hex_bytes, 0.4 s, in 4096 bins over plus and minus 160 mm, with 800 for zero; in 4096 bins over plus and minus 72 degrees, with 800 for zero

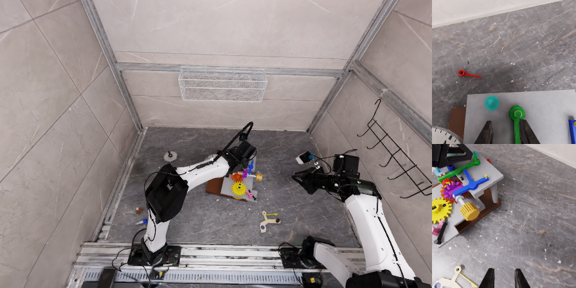R 352 626 373, -44 67 59, 80 -1 60, 20. L 129 677 513, 19 67 72, 96 2 -28, 26. Camera 849, 2 76 65, 100 -3 0

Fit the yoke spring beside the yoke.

800800800800800800CA770F6106FB83D7D97B94EA
